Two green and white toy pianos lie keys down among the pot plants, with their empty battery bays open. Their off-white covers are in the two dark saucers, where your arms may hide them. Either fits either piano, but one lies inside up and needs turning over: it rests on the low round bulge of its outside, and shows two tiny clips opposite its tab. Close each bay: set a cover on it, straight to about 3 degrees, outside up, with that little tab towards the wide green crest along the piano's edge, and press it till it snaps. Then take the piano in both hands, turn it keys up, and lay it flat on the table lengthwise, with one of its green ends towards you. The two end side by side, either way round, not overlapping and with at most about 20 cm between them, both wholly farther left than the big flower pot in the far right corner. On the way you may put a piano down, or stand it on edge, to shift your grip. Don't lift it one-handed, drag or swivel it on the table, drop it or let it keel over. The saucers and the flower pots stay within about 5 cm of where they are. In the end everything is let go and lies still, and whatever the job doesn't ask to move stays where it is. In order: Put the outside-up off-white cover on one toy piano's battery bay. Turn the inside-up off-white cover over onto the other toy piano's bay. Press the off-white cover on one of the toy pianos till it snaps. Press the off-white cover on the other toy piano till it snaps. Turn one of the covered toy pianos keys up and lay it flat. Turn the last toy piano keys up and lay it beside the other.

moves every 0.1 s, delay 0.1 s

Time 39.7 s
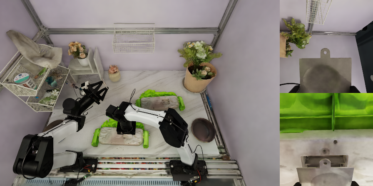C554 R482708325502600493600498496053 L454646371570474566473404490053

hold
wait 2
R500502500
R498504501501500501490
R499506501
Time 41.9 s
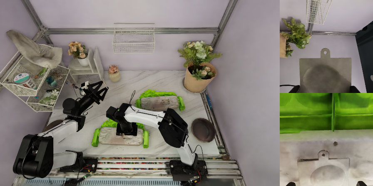C554 R482709325501600493600498497069 L454646371570474566473404490053

R499491503500500501500
R500494504500500500460
R500496505500500500460
R499498505501500501460
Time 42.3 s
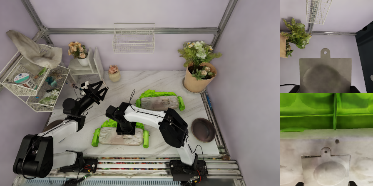C554 R482708325501600493600498497040 L454646371570474566473404490053

R499499505501500501470
R499502504501500501480
R499505504
R502507503500500500500
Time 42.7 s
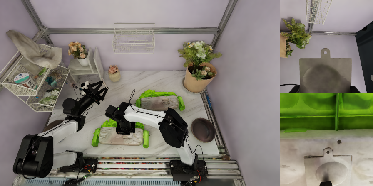C554 R481708325500600494600499497000 L454646371570474566473404490053

R504509502499500499500
R504510501
R503511501499500498500
R504513501
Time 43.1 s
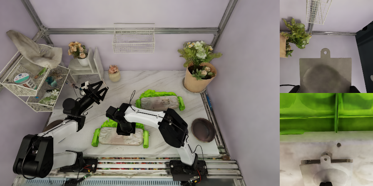C554 R481710325501600494600499497000 L454646371570474566473404490053

R506516500498500497500
R509522499497500494500
R513529498496500492500
R520542494494500487500
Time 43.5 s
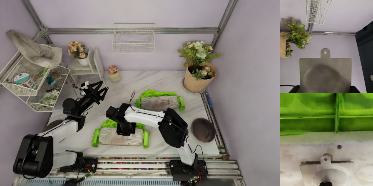C554 R481710324501600493600499497000 L454646371570474566473404490053

R527556491492500483500
R535567488491500479500
R543576484489500475500
R550583480488500472500
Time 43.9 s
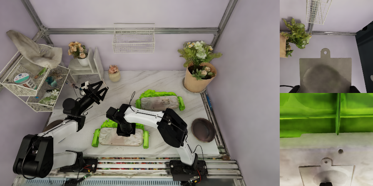C554 R481711324501600491600499497000 L454646371570474566473404490053

R559593476485500468500
R558592476486500468500
R557592476486500469500
R541569486491500479500
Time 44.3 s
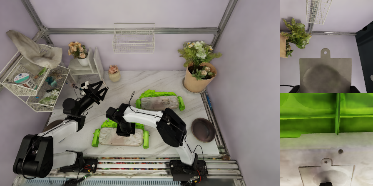C554 R481711324503600491600497497000 L454646371570474566473404490053

R524545495496500488500
R513521500500500495500
R501497506503500501500
R502495507502500500514
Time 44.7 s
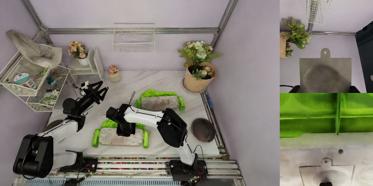C554 R481711324501600491600499496000 L454646371570474566473404490053

R502491507502500499510
R502482507502500499540
R501472507502500500532
R502476506501500500517
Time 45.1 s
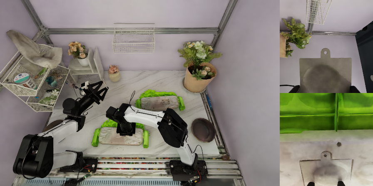C554 R481709325501600493600499497034 L454646371570474566473404490053

R504484504
R506490502
R505491503
R504491504
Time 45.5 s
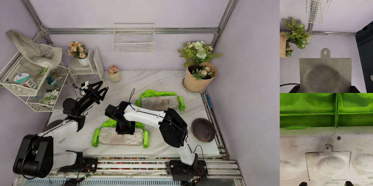C554 R481706325502600492600498497042 L454646371570474566473404490053

R502492504
R501492503
R501493503
R501495502
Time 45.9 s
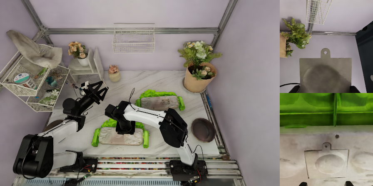C554 R481705325502600493600498497042 L454646371570474566473404490053

R501496502
R500496501
R499497501
R499498501
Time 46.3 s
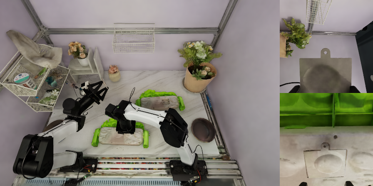C554 R482704325502600493600498497042 L454646371570474566473404490053

hold
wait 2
R499489495494498504500
R498478491489496509500 L501500500
R500458501483495520531 L505501499501499500490
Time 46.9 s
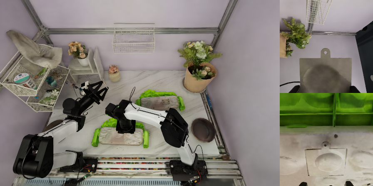C554 R482702325499600490600501498042 L454646371570474566473404490053

R502444510480494528531 L508502499502499499490
R506436526481495534515 L512504499502498499490
R506435533483495538500 L512505499503496499490
R505439536487494540500 L513507497503495499490
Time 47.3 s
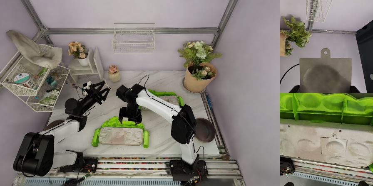C554 R484686335474594479596526495073 L457647370571473565472404490053

R504440537489493542500 L514509497502495499490
R500441541494492544500 L515511498501496500490
R497443547497492546500 L516511498501496500490
R491450559504493547500 L518512499501496500490
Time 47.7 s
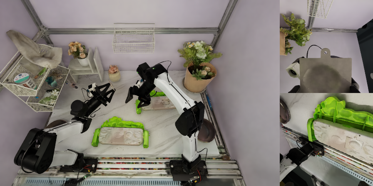C554 R490661356435572477575566495073 L465649369571472565472405489053

R488451569510494548500 L520513499500497500490
R484463561513495543500 L521512501500498501490
R481474551514496537500 L521509502500499501490
R474494520507494526500 L516501504
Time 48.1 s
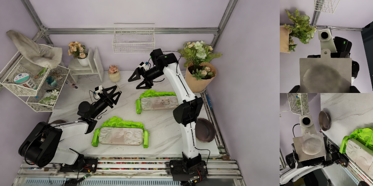C554 R490649375413548485548588504073 L472654368572474565473404492053

R468506499502493518500 L512492507503498499490
R473500490502493513500 L505487506504498499490
R480487491504494511500 L501490504503498499490
R487482497506496510500 L500494502502498499490
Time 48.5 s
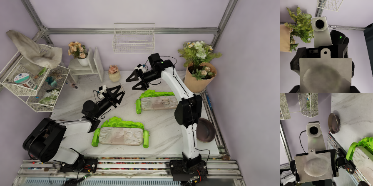C554 R485655377409537483537593504073 L476654370572475564473404492053

R492487499503497508500 L499496501
R493491498502497507500 L500496501
R494494497501496506500 L500496501
R495496497500497504500 L500496500
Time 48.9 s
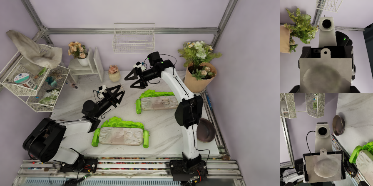C554 R483651377407534484533594508073 L476654370572474565473404492053

R496497497500497503500 L500496500
R496499498 L500497500
R497500499 L500498500
R499502501
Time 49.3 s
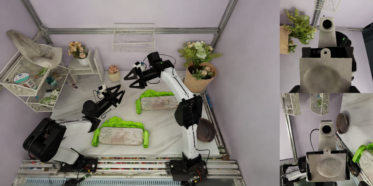C554 R482650376407530481529595508073 L476653370571473565473404490053

R500502502
R500502502
R500503502
R500504502
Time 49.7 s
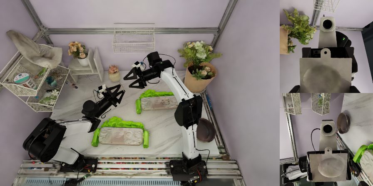C554 R482649376407530481529595509073 L476653370571473565473404490053

R500505502
R500505502
R500505502
R500505501
